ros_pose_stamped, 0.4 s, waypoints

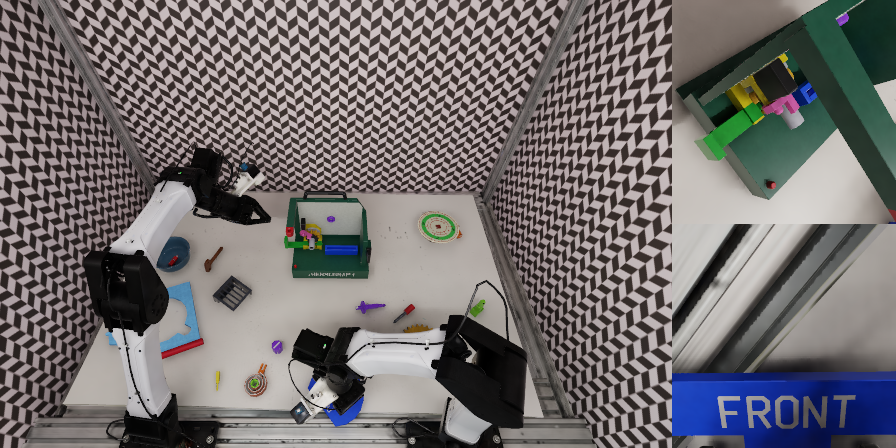R 89 -51 17, -8 9 -99, 77 63 -1, 54. L 457 133 207, 19 -70 -69, -54 -66 52, 20. Camera -109 -52 870, 64 0 -77, 0 -100 0
right_pose: {position: {x: 0.0893, y: -0.0515, z: 0.0169}, orientation: {x: -0.428, y: -0.902, z: -0.022, w: 0.054}}
right_gripper: {position: 0.0537}
left_pose: {position: {x: 0.4575, y: 0.1328, z: 0.2067}, orientation: {x: 0.891, y: -0.227, z: 0.194, w: 0.341}}
left_gripper: {position: 0.0198}

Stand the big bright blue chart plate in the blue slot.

right_pose: {position: {x: 0.0894, y: -0.0511, z: 0.0168}, orientation: {x: -0.428, y: -0.902, z: -0.022, w: 0.054}}
right_gripper: {position: 0.0000}
left_pose: {position: {x: 0.4574, y: 0.1327, z: 0.2069}, orientation: {x: 0.891, y: -0.227, z: 0.194, w: 0.341}}
left_gripper: {position: 0.0197}
